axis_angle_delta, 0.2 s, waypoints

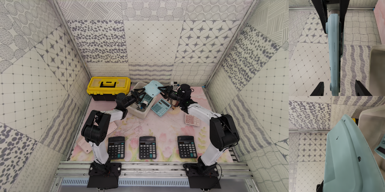R 455 -51 265, 56 82 -11, -2 -12 -99, 28. L 452 64 244, 60 -79 10, 4 -10 -99, 45. Camera -116 55 883, 64 1 -77, 1 -100 0

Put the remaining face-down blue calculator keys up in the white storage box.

right position: 0.0 0.0 0.0; rotation: -0.86 0.50 -0.11 0.5; gripper: 0.0
left position: 1.6 -1.6 0.6; rotation: -0.65 0.42 0.63 1.1; gripper: 4.5
